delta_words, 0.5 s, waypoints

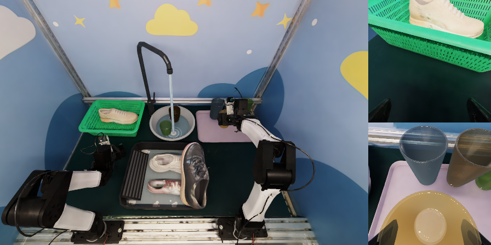R 254 656 577, -9 71 70, 99 1 12, 81. L -383 737 417, -27 47 84, 95 -2 32, 96. Camera 794, 1 77 64, 100 -2 0

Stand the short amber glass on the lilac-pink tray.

R right 123 down 9 near 7 tipaway 2 cw 17 close 5 L right 0
